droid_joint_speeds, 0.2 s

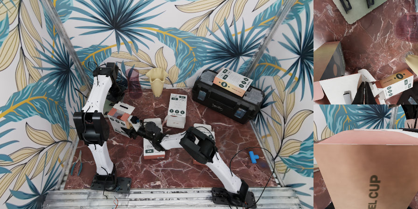R joints 60 142 86 56 -10 -3, 297 281 110, 35 94 -3, 94 -35 -1, 56. L joints 4 108 111 -81 7 -64, 395 316 205, 19 -8 -98, 91 -37 21, 1. Camera -135 55 883, 61 6 -79, 10 -100 0

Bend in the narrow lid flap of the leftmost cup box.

[0.00, 0.00, 0.00, 0.01, 0.05, 0.01, 0.40, 0.00, 0.02, 0.02, -0.01, 0.00, 0.00, 0.98]
